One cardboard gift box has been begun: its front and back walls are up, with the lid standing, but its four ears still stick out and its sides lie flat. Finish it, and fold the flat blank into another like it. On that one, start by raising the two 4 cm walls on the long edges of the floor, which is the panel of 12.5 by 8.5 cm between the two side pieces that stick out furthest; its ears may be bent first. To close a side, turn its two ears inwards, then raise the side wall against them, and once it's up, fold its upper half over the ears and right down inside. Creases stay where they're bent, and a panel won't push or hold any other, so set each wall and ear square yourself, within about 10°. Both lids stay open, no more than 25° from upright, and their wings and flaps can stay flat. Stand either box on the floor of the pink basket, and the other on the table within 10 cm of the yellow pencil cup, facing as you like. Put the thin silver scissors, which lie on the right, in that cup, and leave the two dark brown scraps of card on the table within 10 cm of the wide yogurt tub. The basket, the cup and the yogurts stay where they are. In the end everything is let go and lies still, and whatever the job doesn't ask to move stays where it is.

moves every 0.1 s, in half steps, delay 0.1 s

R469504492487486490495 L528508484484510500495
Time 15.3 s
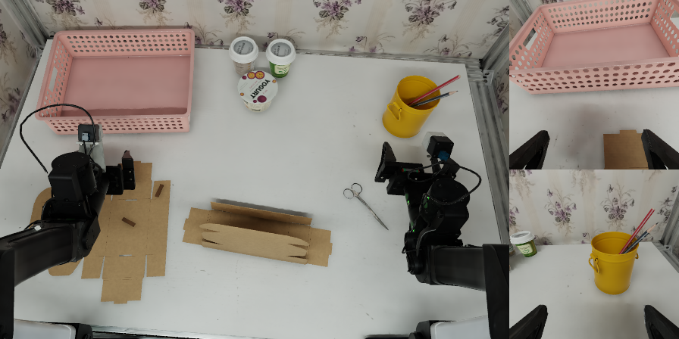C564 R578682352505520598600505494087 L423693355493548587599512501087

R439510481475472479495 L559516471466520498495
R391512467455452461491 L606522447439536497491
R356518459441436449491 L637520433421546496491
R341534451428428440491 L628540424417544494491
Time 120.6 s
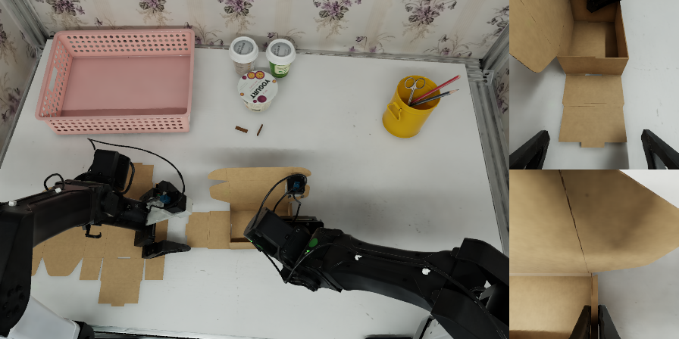C564 R519704322501578562600498500005 L467704318579561499500498400087

hold
L504508500502500500500
L504516500
L506522499504500500500
L505524495
L505526495
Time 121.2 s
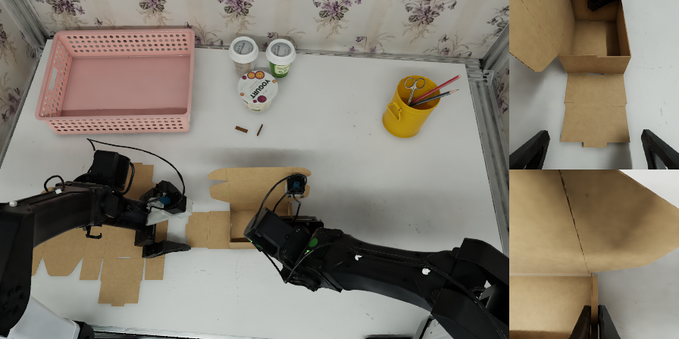C564 R519704322501578562600498500005 L467705319579561501500502400087

L506528497
L505532495
L505532493494500501500
L505528491494500501500
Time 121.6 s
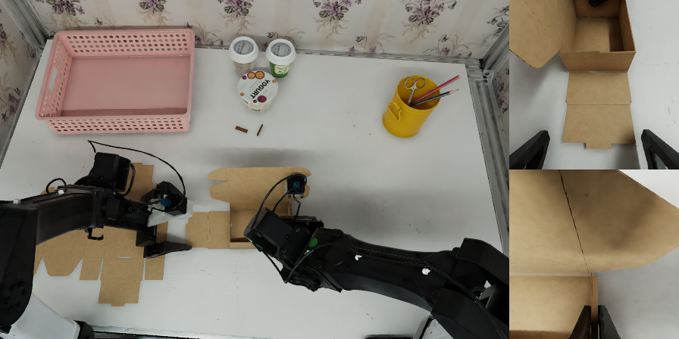C564 R519704322501578562600498500005 L467707320579561502500504400087

L505522491494500501500
L505518489494500499500
L505518489492500499500
L505518487492500499500
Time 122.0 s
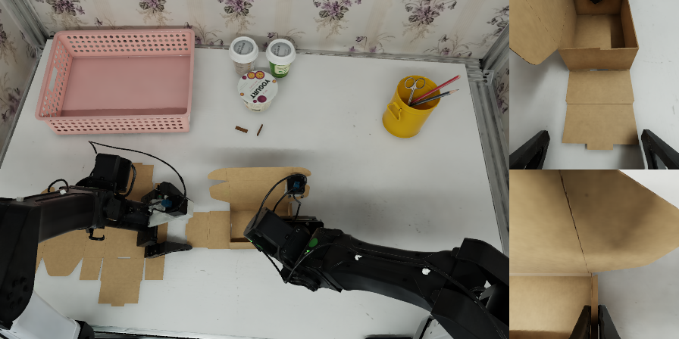C564 R519704322501578562600498500005 L467707320579561503500505400087

L505516489492500499500
L505512489492500499500
L503506494
L502502498
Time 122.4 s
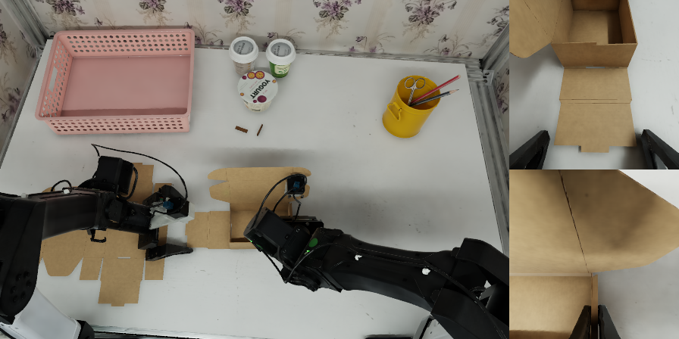C564 R519704322501578562600498500005 L468709319579561501500501400087

hold
hold
hold
L500502498
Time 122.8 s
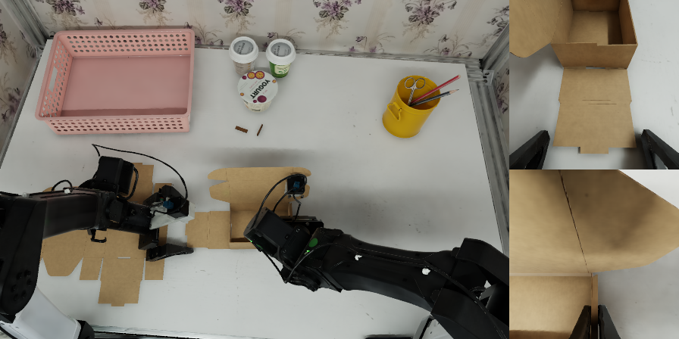C564 R519704322501578562600498500005 L468709319579561501500500400087

L500504498
L500504498
L500504500
L498504500
L498504500
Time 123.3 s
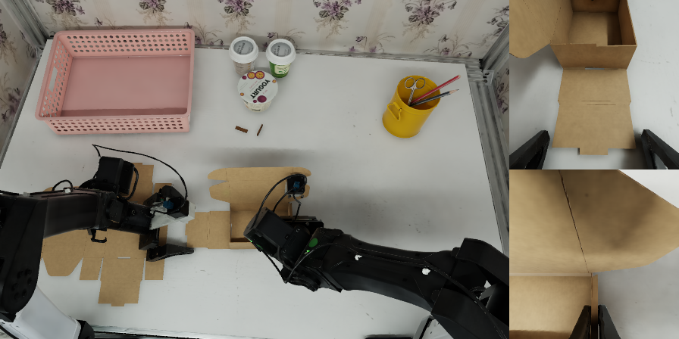C564 R519704322501578562600498500005 L468709319580560500500500400087

L498504498
L498504500
L498504498
L498504500
L498504498
L498504500
L498504498
L498504498
L500502498500500502495
L500500498500500502495
L500500500500500502491
L498500500500500504491
L498490500502500514491
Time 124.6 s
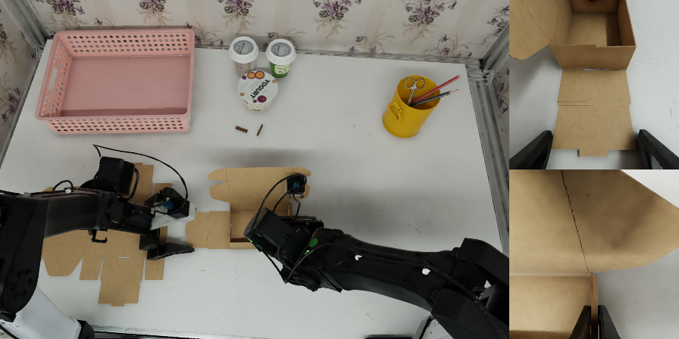C564 R519704322501578562600498500005 L468709318580560500500500400079

L500480500501500526491
L504466500501500540495
L506454501500500550495
L512446501500500552495
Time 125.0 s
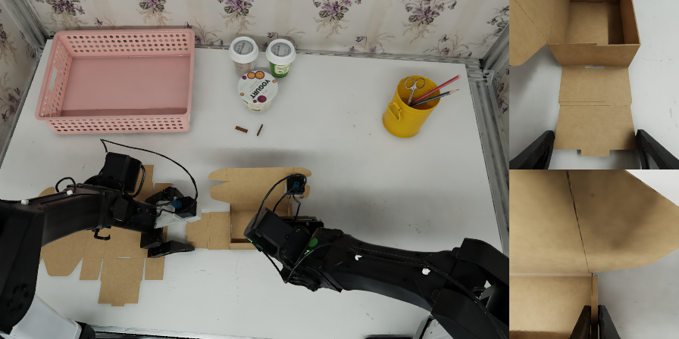C564 R520704322501579562600498500005 L469708318571571500499500400076

L516440500500498552506
R494500501 L516444498500498546500
R492500501 L516448496499498540500
R490500501 L512456497499496524500
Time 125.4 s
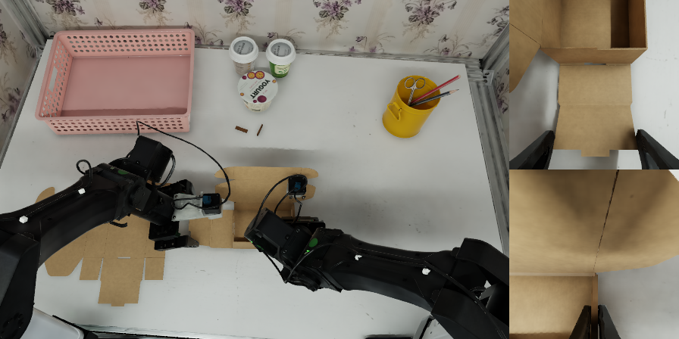C564 R521704321503578562600496499005 L471704319547588499498500400076

R490500501 L508464497499496510500
R490498501 L506474497
R494500501 L508474499
L512472499501500492500
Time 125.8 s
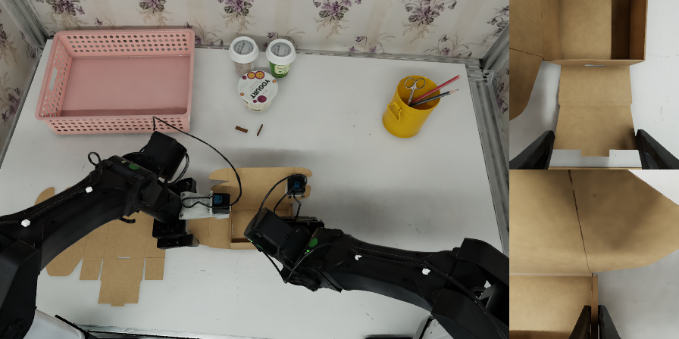C564 R520704322502579562600498500005 L471702319537593499499500400076

L514472498501500492500
L514472498501500492500
L514474500501500492500
L512482501501500492500
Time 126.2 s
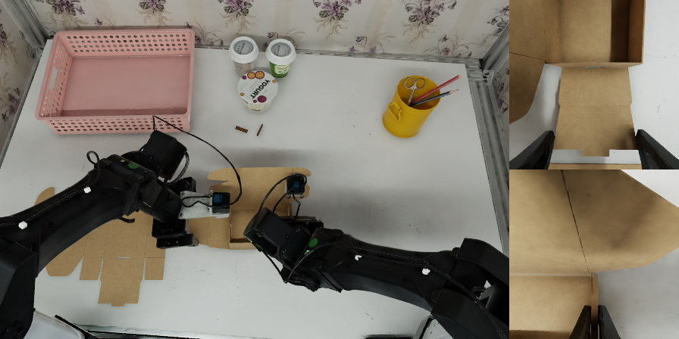C564 R519704322501578562600499500005 L471701319537593500499500400076

R504502500 L510490501499500492500
R504502500 L506498499
R504502500
R504502500
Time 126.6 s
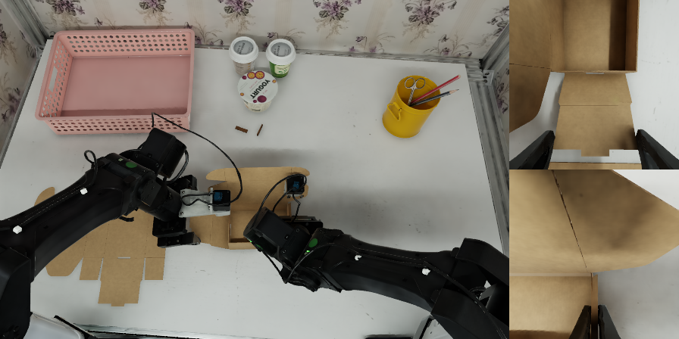C564 R519704322500578562600499500005 L472699319540592500499500400076

R504502500
R504502500
R504502500
R504502500
R504502500
R504502500
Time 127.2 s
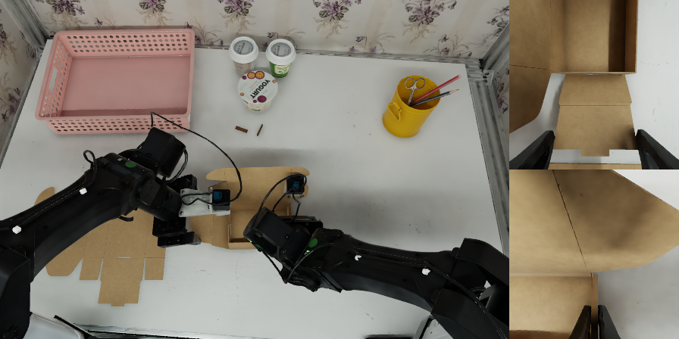C564 R519704322500578562600499500005 L472698319541591500500500400076

R504502498
R504502500 L500504498
R504502500 L498504498
R504502500 L498504498
R504502498 L498504498
L498504498
L498504498500502502514
L498504498500502502512
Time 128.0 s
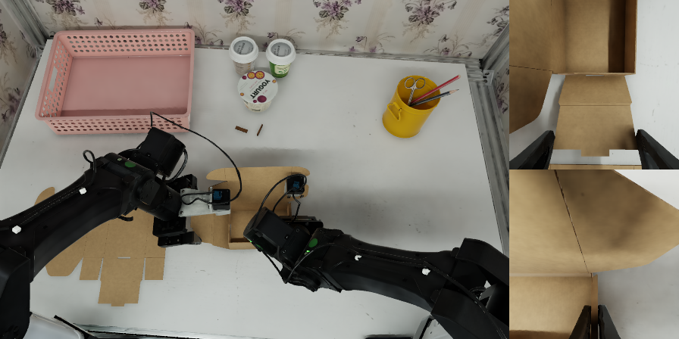C564 R519704322501578562600499500005 L473698319542591499499500400079

L496506500500500504508
L490508503503500506500
L491508505503498508500
L491508505503498508500
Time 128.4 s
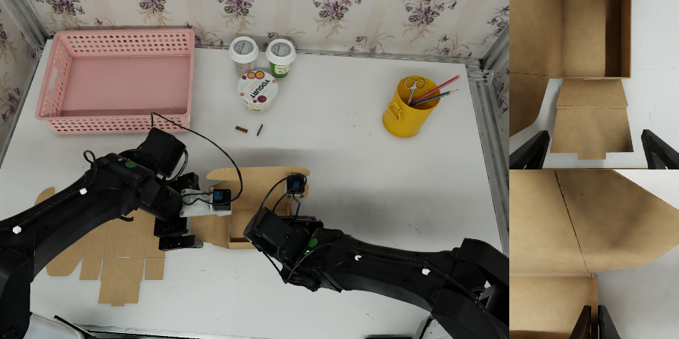C564 R519704322501578563600499500005 L474698318543590498499499400087

L465492508500498502500
L441478509500496498500
L436488506499498472500
L451500498500500448500
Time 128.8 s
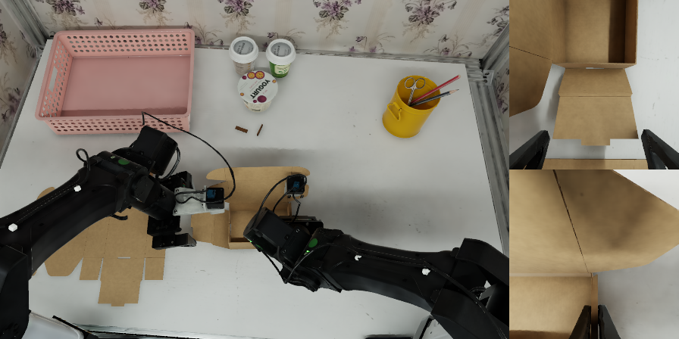C564 R519704322501578563600499500005 L466698320544590499502498400087

L485520490503506425500
L514526496509510412500
L541520509514510414495
L552510514516508419495
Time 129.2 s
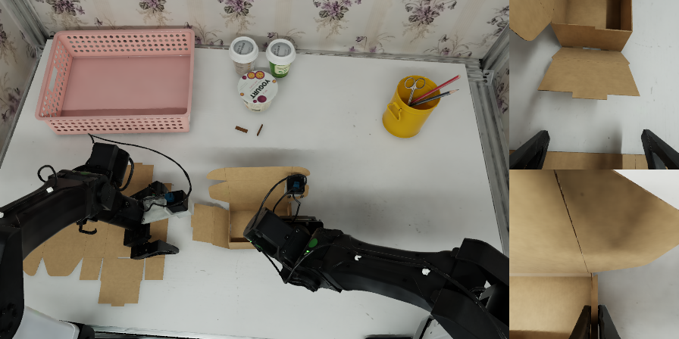C564 R519704322501578563600499500005 L461705317567574497504492400086

L561488521519506439491
L561478523519504457491
L559476519513502474491
L560474515508500483491
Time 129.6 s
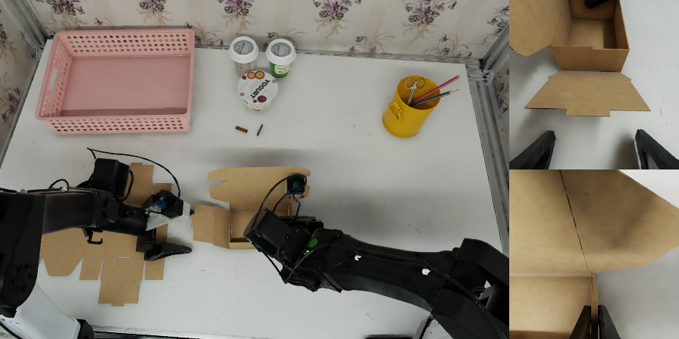C564 R519704322501578562600499500005 L468708317584555498500497400074

L560474511503498488491
L561472509499496490491
L561470509499496492491
L560468511501494494491
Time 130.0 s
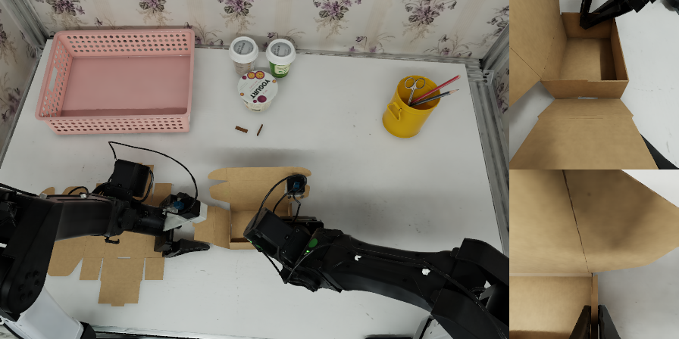C564 R519704322501578562600498500005 L479707316586551496497497400059

L546472515504492498491
L534476516504492498491
R496498502 L520476518506492497492
R496498502 L510476515506494497495
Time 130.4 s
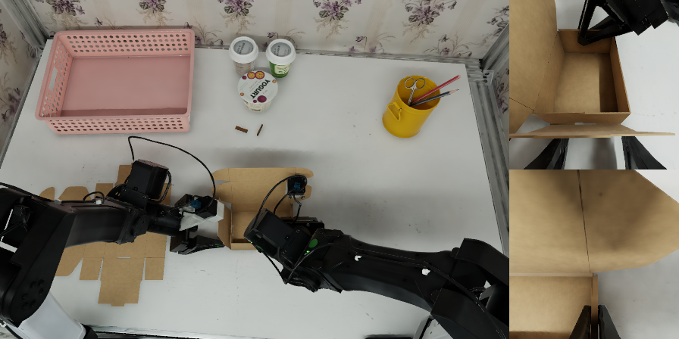C564 R520704321502578562600498500005 L485705316586551496497496400048

R494498503 L495460513506494497500
R496498502 L483442508506496497500
R496498502 L487424508505496495500
R496498502 L495418507503498496500
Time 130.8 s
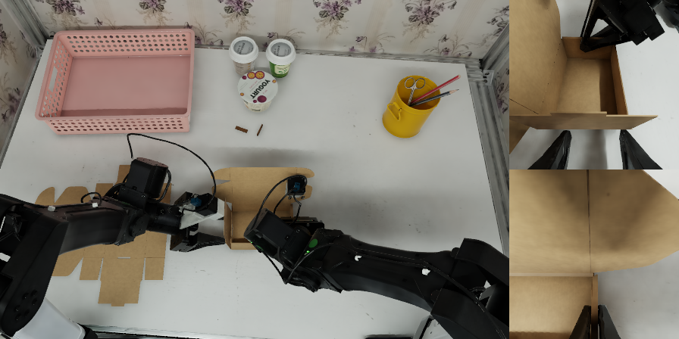C564 R520704321502578562600498500005 L485702316586551497499497400045

R496498502 L521434508503500492500
L541452509503500488500
L551480506500500486500
L554496510502498486500
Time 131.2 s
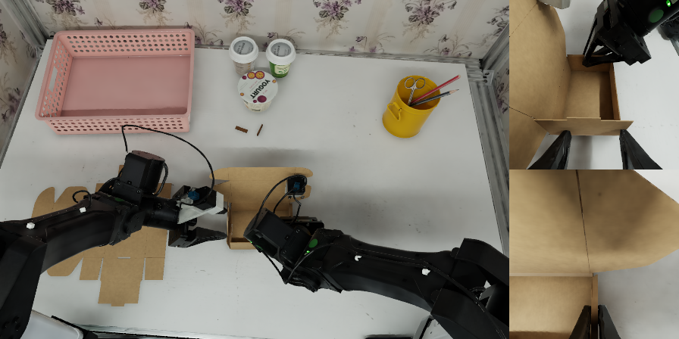C564 R520704322501578562600498500005 L487695316587549498499498400045

L538510514501496490500
L524514513501496492500
L514502514503496494500
L508494515505496495500
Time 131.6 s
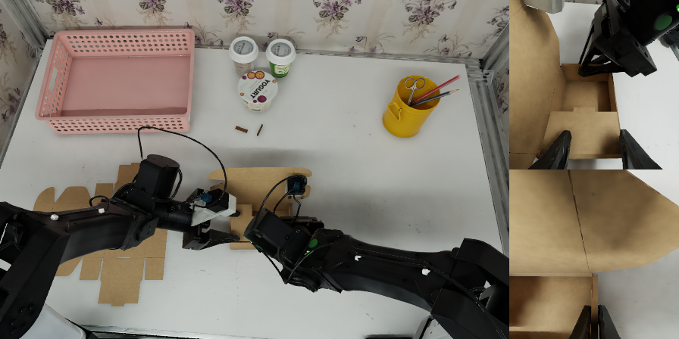C564 R520704322501578562600498500005 L492698316589545497498496400045

L505490511506496497500
L503492510
L503494510
L503494510
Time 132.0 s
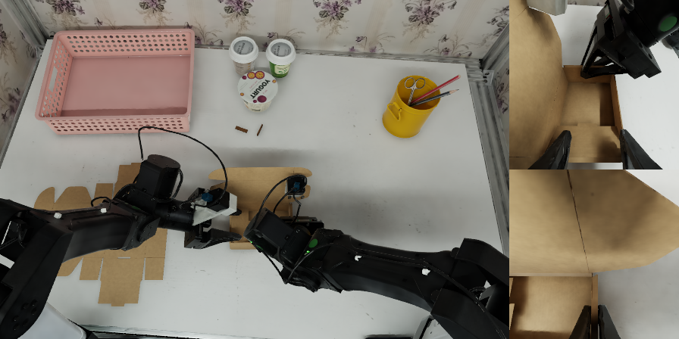C564 R520704322501578562600498500005 L493697316589545498499497400045

L503494508
L501494506
L500496504
L500496502
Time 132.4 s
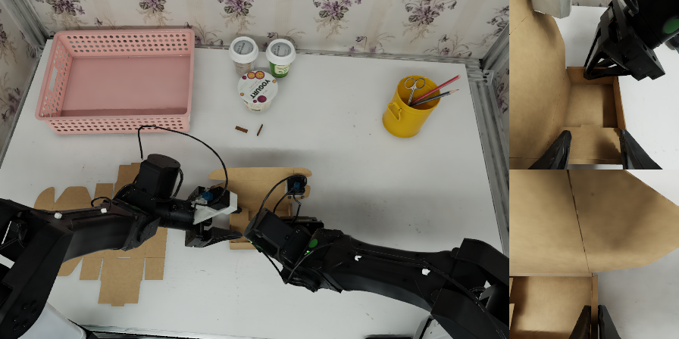C564 R519704322501578562600498500005 L493697317590544499500498400045

L500496502
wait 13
R502498500500500500522
R502496500500500500522
R502482500500500500514 L490486499497476510500
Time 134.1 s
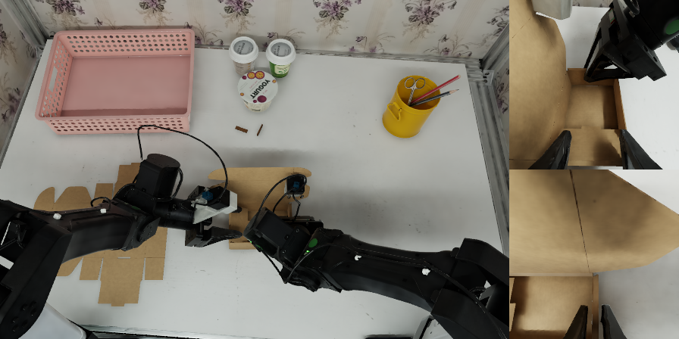C564 R519704322501578562600499500018 L493697318590544500500499400045

R500468498 L478474499497452523500
R501444494 L474476505491420529500
R503424488 L474490521486396530500
R537428487502488500495 L470518536475378529500
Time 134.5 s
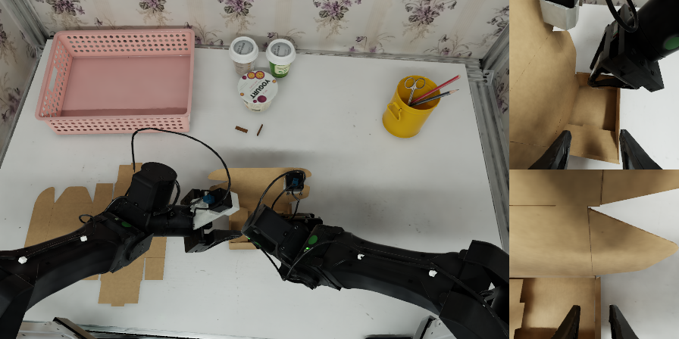C564 R518699322501578562600499500025 L493689316585550518519503402045

R567444486506478499495 L459530547471364528500
R615456484508460499491 L451532548473364523506
R641462487512446499491 L451522548476368519506
R640452489516434500491 L455512548480374515500
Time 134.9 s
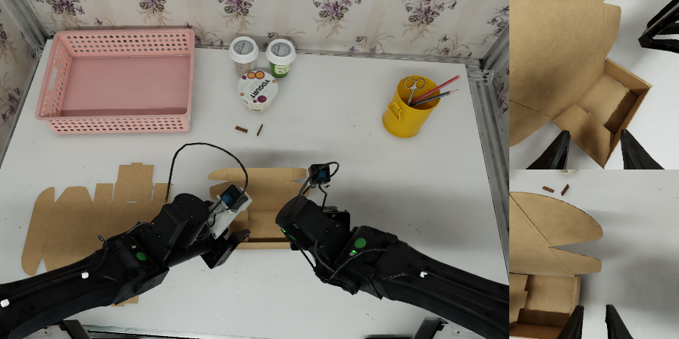C564 R531689321493575565600503507017 L493692316558565549566498424048

R622444489520422502493 L454518540480378515500
R607450485518412500495 L449526526478382517500
R600464474514402498495 L448528516480384517500
R584464466514392500500 L447548511486414516500
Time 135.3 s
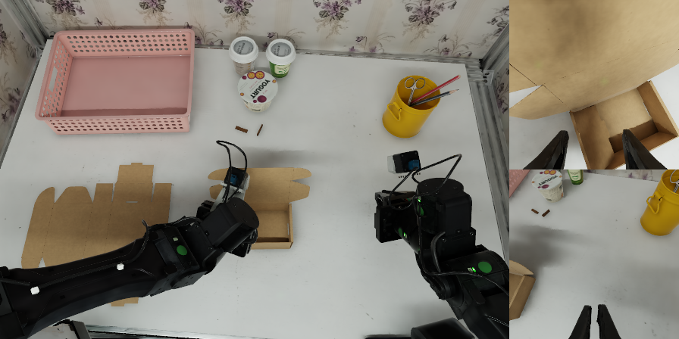C564 R562677324481567572597503523002 L493692321525574563595495468050

R571446467521386509500 L448568504494442515500
R555434471530392514500 L449576498498468514500
R557430471532404518500 L462570501502480514500
R529442470530426518500 L474546503503488510495
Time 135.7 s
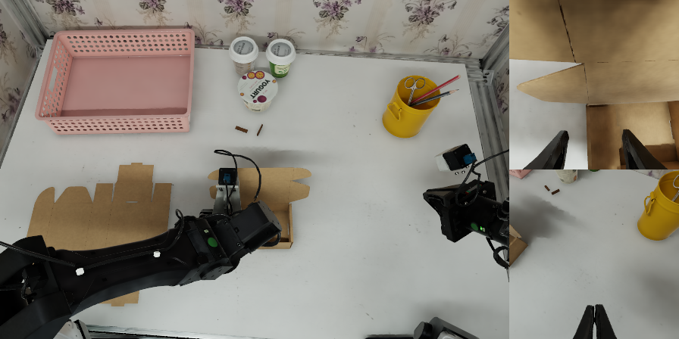C564 R582674324456569558582504557000 L488700321504579562600498496050

R499452472528446517500 L485526506505492507495
R471466473522462515500 L487516506505494507491
R453476476514476514500 L485514506505494509491
R462478483508486515500 L482516504505494509491
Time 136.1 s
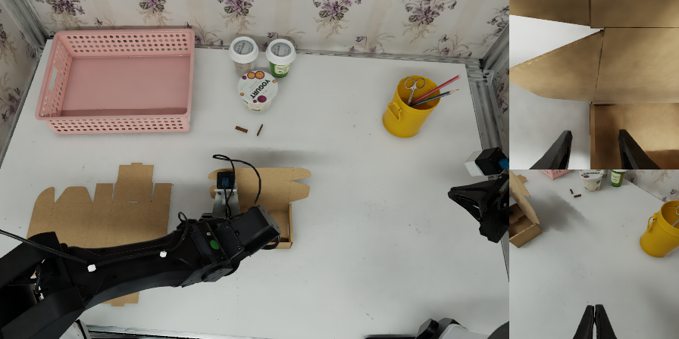C564 R587670322445563555570499572000 L489701322504578562600497497041

R471482489506492515500 L482516504503494510492
R473482493504494514500 L484516502503496510494
R479486494503496512500 L486514500501498508500
R485490496501498508500 L490508499
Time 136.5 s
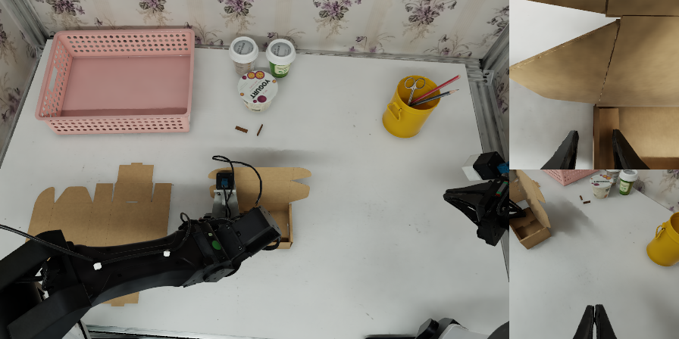C564 R584669321440559553566499575000 L487703322501577563600500499031

R492494499 L496502498
R496498498
R500500500 L502500500500500500495
L502500500500500500495
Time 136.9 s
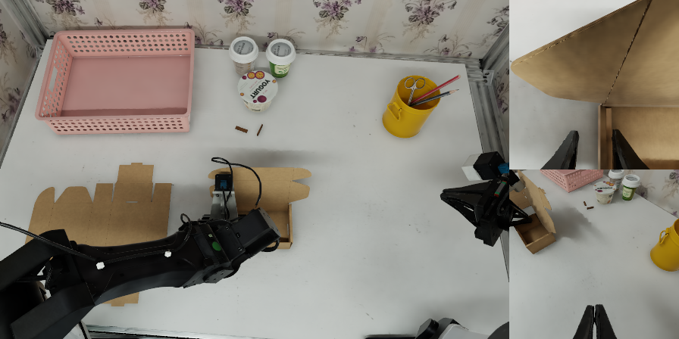C564 R582668321437557553565501576000 L486703322499577564600501499029

L502500500500500500491
L502500500500500500491
L502500500500500500491
L502498500500500500491
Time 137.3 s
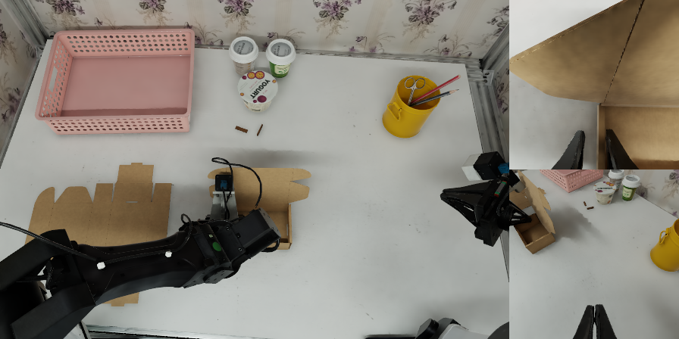C564 R582668321437557553565501576000 L486703322499577564600502499017

L500498500500500500493
L500498500500500500495
L500498500500500500495
L500498500500500500495
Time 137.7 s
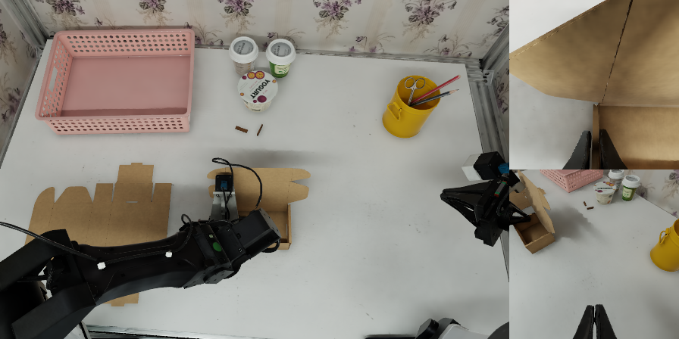C564 R582668321437557553565501576000 L486704322499577564600502499005

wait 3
L500498502500500500506
L500496502
L502494502
L502494502
L502494502
L502494502
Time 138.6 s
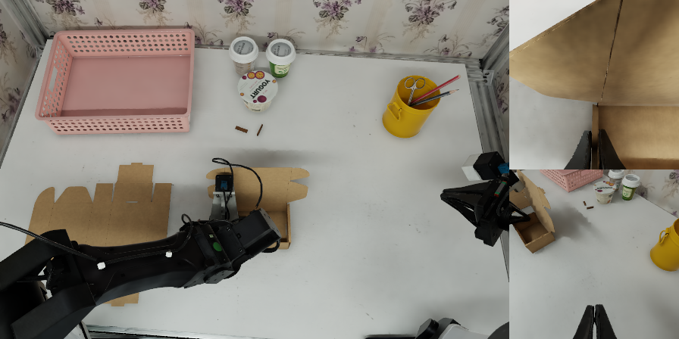C564 R582668321438557553565501576000 L486704322499577564600502499005

L502494502
L504494502
L502494502
L502496502
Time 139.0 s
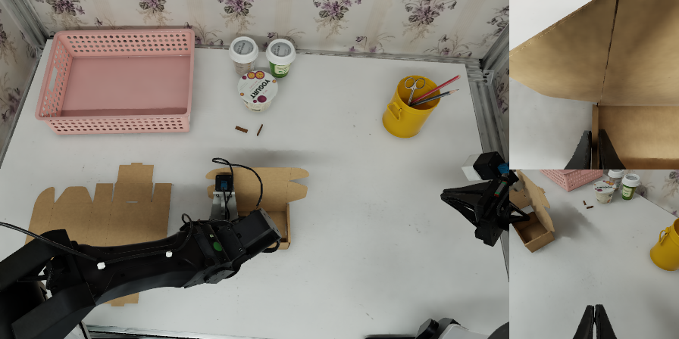C564 R582668321438557553565501576000 L486703322498577563600503499005

L502496502
L502496502
L502496502
L502496502
L502496502
L502496502
L502496502
L502496502
L502496502
L502496502
L504496502
L504496500
L502498500
hold
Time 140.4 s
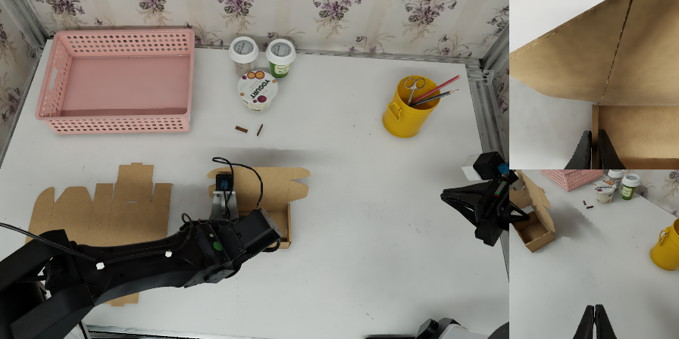C564 R582668321438557553565501576000 L486703322499577564600502499005

hold
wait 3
L498492500
L496482500
L491464505
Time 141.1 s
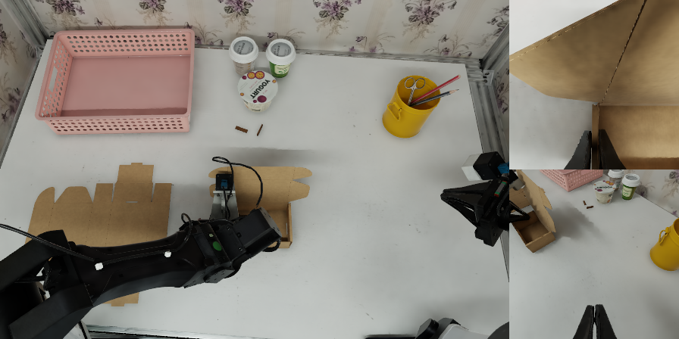C564 R582668321438557553565501576000 L487702322499577564600501499005

L485450510
L478448515
L470456516
L475480507493502507500
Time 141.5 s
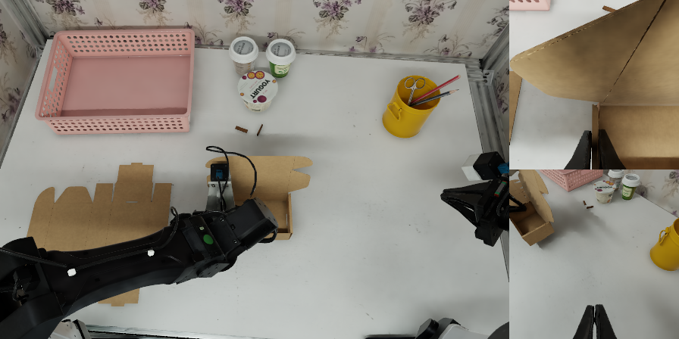C564 R582668321438557553565501576000 L485694325501575566600499500005

L486498498493504507500
L495510493493504505500
L499510492492504503500
L499510492492504503500
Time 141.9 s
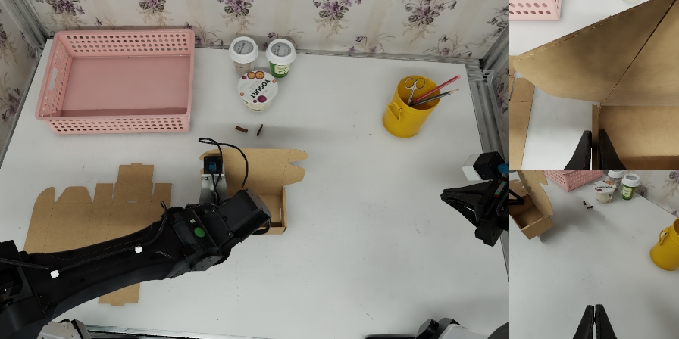C564 R582668321438557553565501576000 L483691326499575566600501501005

L499510494492504503500
L502508496494502501500
L502506498
hold
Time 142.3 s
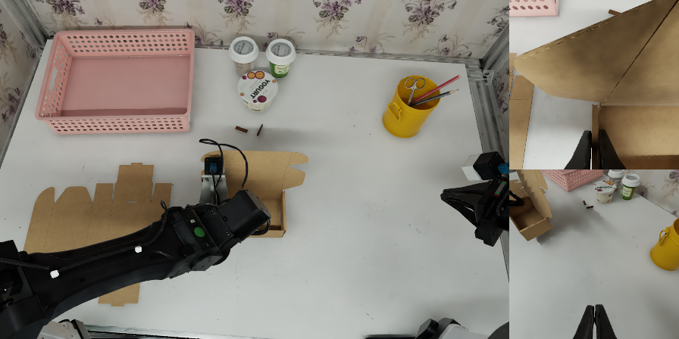C564 R582668321438557553565501576000 L483692325499577564600501499005

hold
hold
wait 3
L490484517
L480462533
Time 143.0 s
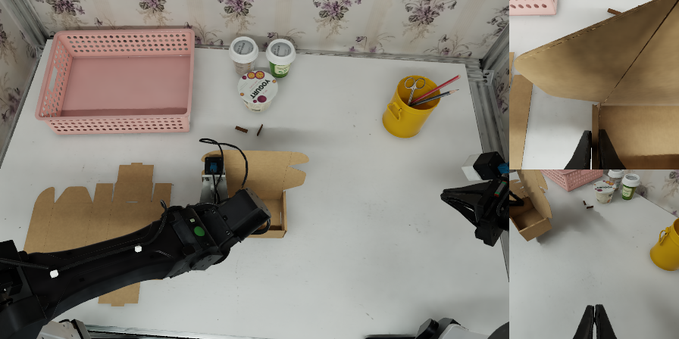C564 R582668321438557553565501576000 L483692325500577563600501499005

L457440562
L443426577
L439430576500506502500
L447440565502510502500
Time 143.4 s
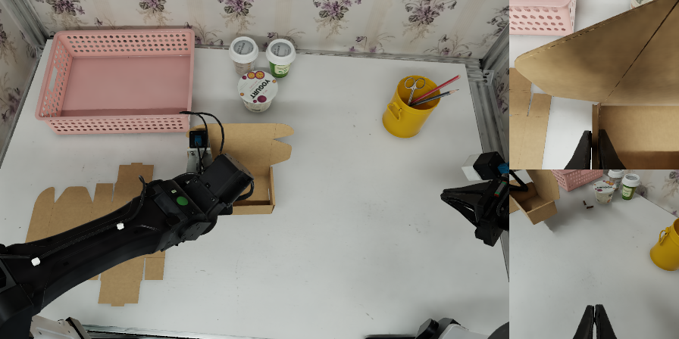C564 R582668321438557553565501576000 L475685336497578563600501504005

L456454554500514502500
L474470533500514502500
L470468538500512500500
L469468546502510498500
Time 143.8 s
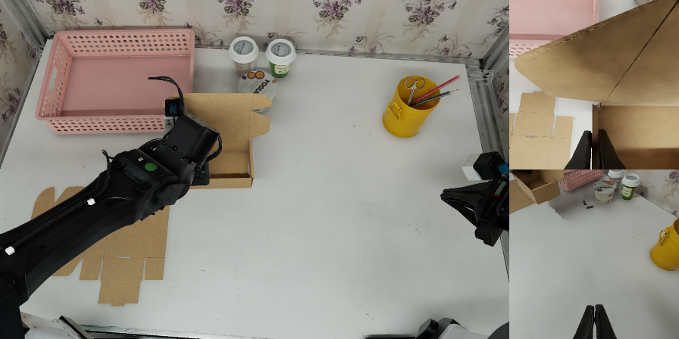C564 R582668321438557553565501576000 L466679346496578562600502503005

L461466557502510498500
L469474546502508498500
L471486546500510500500
L470494550498510500500
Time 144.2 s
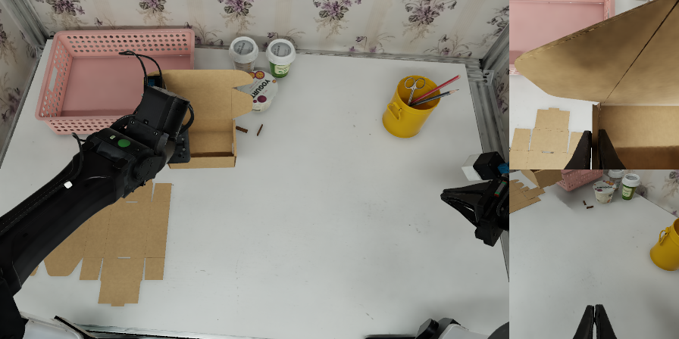C564 R582668321438557553565501576000 L459674354497577564600501504005

L461494561498510500500
L468494548500506500500
L472494548502508500500
L470496550502510500500
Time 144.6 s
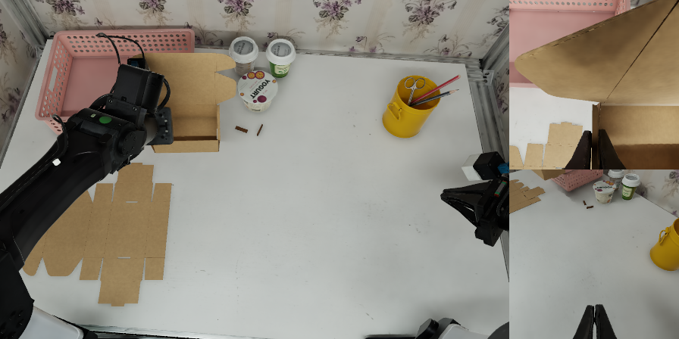C564 R582668321438557553565501576000 L450673363496578562600501504005

L460496565502510498500
L466496554504506498500
L468498554504508498500
L469500556504510498500
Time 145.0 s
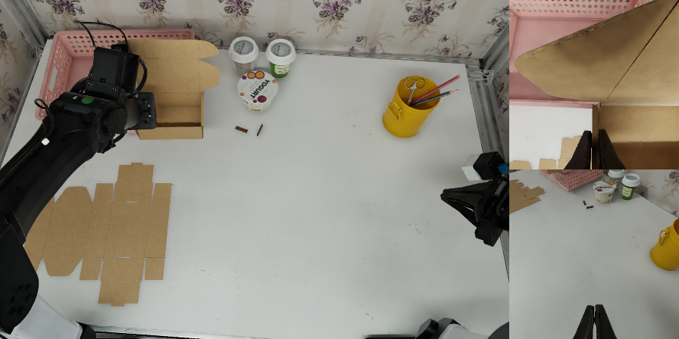C564 R582668321438557553565501576000 L442674371496579561600501504005

L462500567504510498500
L466500554506508499500
L468506552506508499500
L469510556506508497500
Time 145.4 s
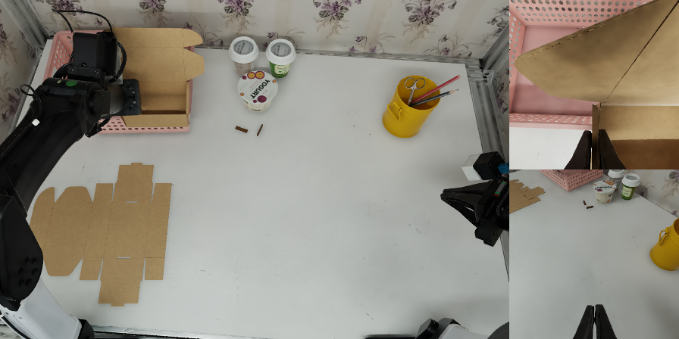C564 R582668321438557553565501576000 L434675378496579561600501504005

L460512569506508497500
L467510556506506497500
L466516552506508499500
L468520554506508497500
